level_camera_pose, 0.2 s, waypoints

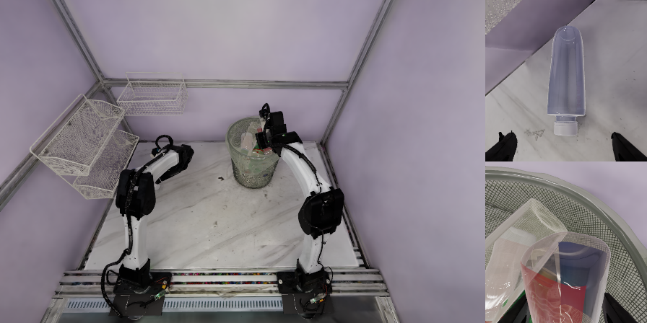R 117 608 644, -7 63 78, 94 -22 26, 62. L -390 782 550, -76 64 12, 48 41 78, 81. Camera 880, 1 77 63, 100 -2 0
R529652411493563578594478526062 L403696387424564512548541578081

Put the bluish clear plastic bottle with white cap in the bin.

R529649411492560580594478526078 L403696387424564512548541578083
